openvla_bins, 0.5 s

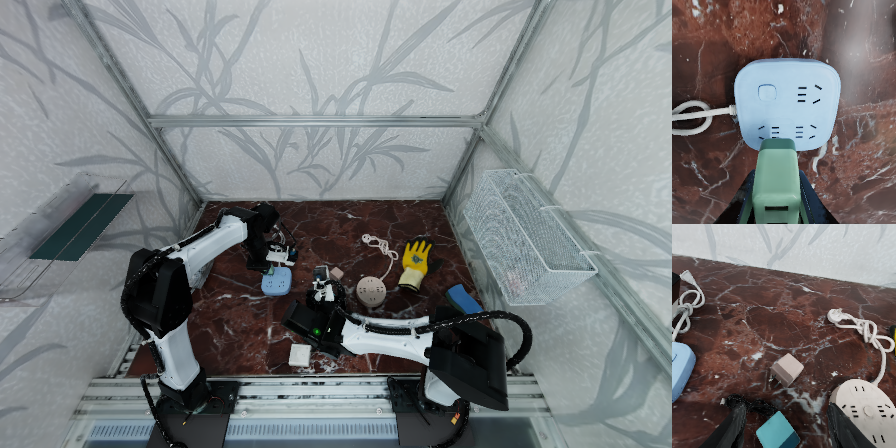R -21 182 704, 5 -43 90, 99 -11 -11, 58. L -234 146 791, -2 64 76, 2 76 -64, 26. Camera 797, 0 -64 -77

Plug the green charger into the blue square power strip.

128 128 128 128 128 128 161 128 130 130 128 128 128 0
